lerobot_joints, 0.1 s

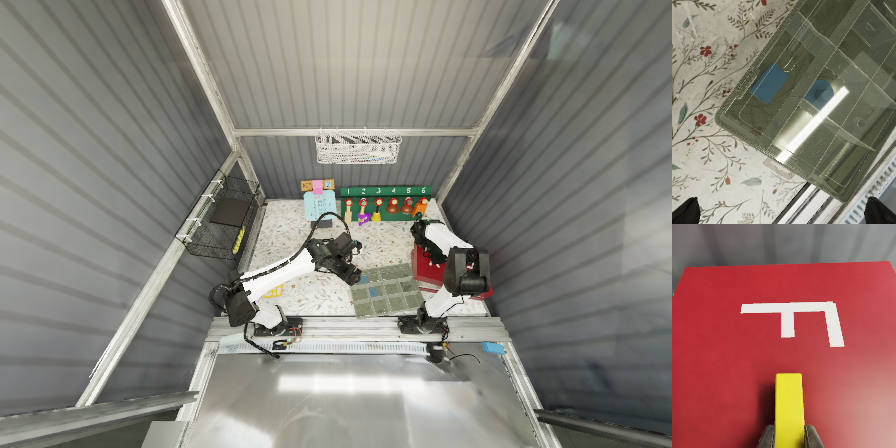R joints -1 95 66 -82 54 116, 222 -442 147, -23 -80 -56, -96 27 1, 14. L joints -58 83 75 -57 10 -17, 157 3 181, 7 -44 -90, -69 -67 27, 88. Camera -147 49 897, 61 1 -79, -1 -100 -2
{"right_j1.pos": -1.3, "right_j2.pos": 94.8, "right_j3.pos": 65.5, "right_j4.pos": -81.6, "right_j5.pos": 53.6, "right_j6.pos": 115.7, "right_grip.pos": 15, "left_j1.pos": -57.5, "left_j2.pos": 83.0, "left_j3.pos": 75.0, "left_j4.pos": -57.2, "left_j5.pos": 10.0, "left_j6.pos": -16.6, "left_grip.pos": 93}

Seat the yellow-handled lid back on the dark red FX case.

{"right_j1.pos": -1.2, "right_j2.pos": 94.6, "right_j3.pos": 65.0, "right_j4.pos": -81.1, "right_j5.pos": 54.1, "right_j6.pos": 115.8, "right_grip.pos": 0, "left_j1.pos": -61.9, "left_j2.pos": 91.3, "left_j3.pos": 82.5, "left_j4.pos": -58.3, "left_j5.pos": 3.7, "left_j6.pos": -19.0, "left_grip.pos": 94}
